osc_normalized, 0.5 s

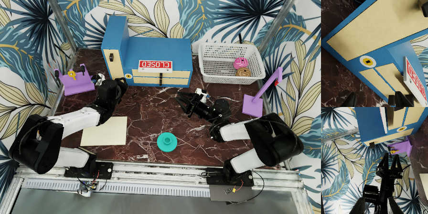R 285 -69 188, 53 85 5, -19 18 -97, 26. L 373 203 149, 93 -7 -37, 27 -55 79, 45. Camera -173 6 848, 52 0 -86, 4 -100 2

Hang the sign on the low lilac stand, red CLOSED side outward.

[0.000, 0.000, 0.000, 0.000, 0.000, 0.000, 0.42, -0.003, -0.386, -0.011, -0.326, -0.195, 0.086, 0.03]
